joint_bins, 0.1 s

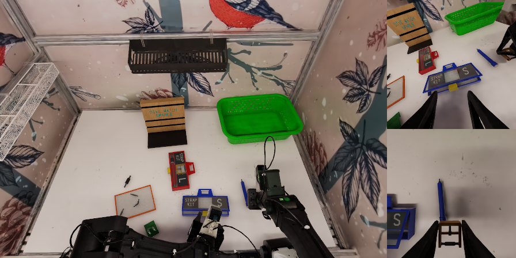R joints 6 49 24 -36 2 7, 211 -291 68, 47 1 -88, -3 -100 -3, 38. L joints -94 118 78 -40 -63 -66, 127 -99 104, 88 -13 -46, -24 -95 -20, 52. Camera -116 -58 876, 63 0 -77, -2 -100 -1

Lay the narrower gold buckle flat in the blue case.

128 128 128 128 128 128 0 128 135 132 128 131 113 155
